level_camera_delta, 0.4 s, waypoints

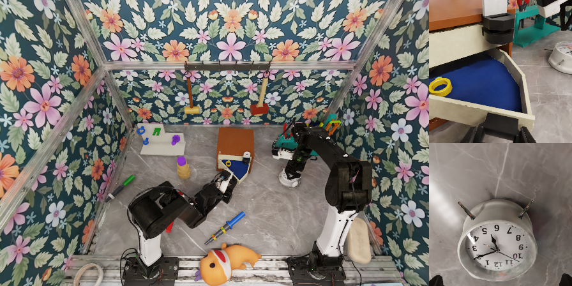R 358 801 501, 0 100 0, 50 0 87, 93. L 70 797 439, 63 23 74, 76 0 -65, 35. Camera 889, 0 77 64, 100 1 0

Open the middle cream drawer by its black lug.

R500499500500500500501 L455500490501544501496
